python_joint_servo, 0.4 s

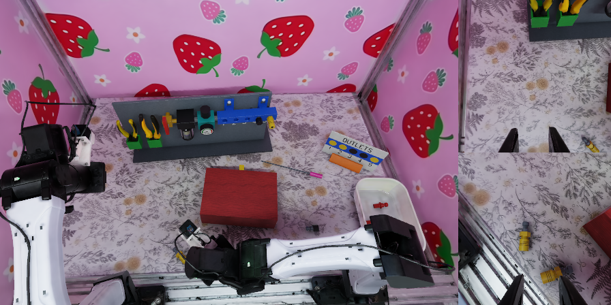R joints 86 96 66 -29 22 33, 95 101 121, 41 47 -78, 72 -69 -3, 35. L joints 14 64 77 -72 7 12, 252 344 263, 50 0 -87, -1 -100 -1, 27. Camera -90 42 874, 55 -4 -84, -5 -100 1
right.servo_j([1.506, 1.671, 1.148, -0.506, 0.391, 0.575])
right.gripper.move(0.035)
left.servo_j([0.236, 1.116, 1.336, -1.254, 0.120, 0.212])
left.gripper.move(0.027)

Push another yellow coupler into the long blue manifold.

right.servo_j([1.602, 1.825, 1.147, -0.412, 0.498, 0.697])
right.gripper.move(0.036)
